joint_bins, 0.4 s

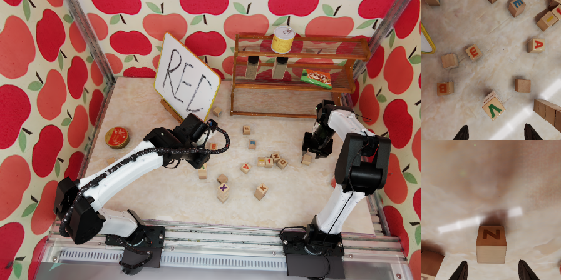R joints -6 109 77 -62 -1 10, 326 -334 56, -7 2 -100, -27 -96 0, 48. L joints -43 78 68 -52 -1 -2, 244 85 189, 36 -30 -89, -64 -77 0, 48. Camera -149 27 955, 50 3 -86, 5 -100 -1

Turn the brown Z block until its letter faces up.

128 133 119 142 127 130 129 128 128 128 128 128 128 128
